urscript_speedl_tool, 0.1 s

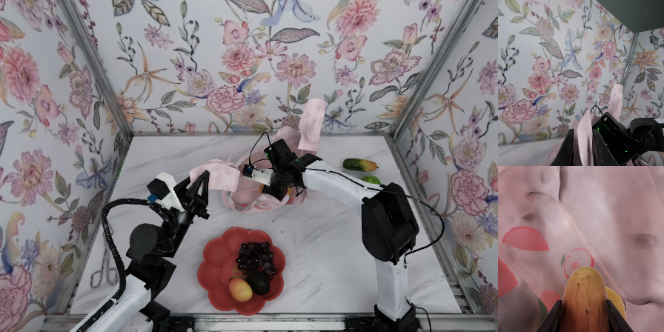R 65 772 541, -30 88 36, 30 -27 92, 41. L -109 519 400, 42 -38 82, 81 -25 -53, 17. Camera 868, 0 77 64, 100 0 0

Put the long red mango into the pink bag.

speedl(in_tool([0.012, -0.005, 0.031, 0.04, -0.01, -0.06]), a=5) # right
rq_move(164) # right
speedl(in_tool([0.000, 0.000, 0.000, 0.00, 0.00, 0.00]), a=5) # left
rq_move(255) # left
